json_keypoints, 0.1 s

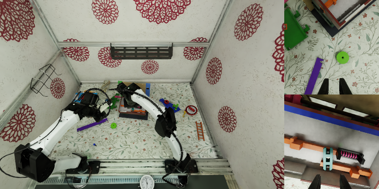R 356 2 170, 30 -2 -95, 11 -99 5, 25. L 279 187 179, 37 -29 -88, -74 -67 -9, 15. Camera -130 -64 879, 64 0 -77, -1 -100 0
{"right": {"points": [320.1, 4.1, 285.0, 353.4, 24.3, 169.3, 358.4, -20.0, 171.7]}, "left": {"points": [234.5, 221.8, 284.6, 266.0, 175.4, 177.1, 291.5, 198.6, 180.2]}}

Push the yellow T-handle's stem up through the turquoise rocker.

{"right": {"points": [317.0, 5.7, 286.4, 349.6, 27.1, 170.7, 354.6, -17.3, 172.6]}, "left": {"points": [234.5, 221.9, 284.6, 266.1, 175.5, 177.2, 291.3, 198.5, 180.1]}}
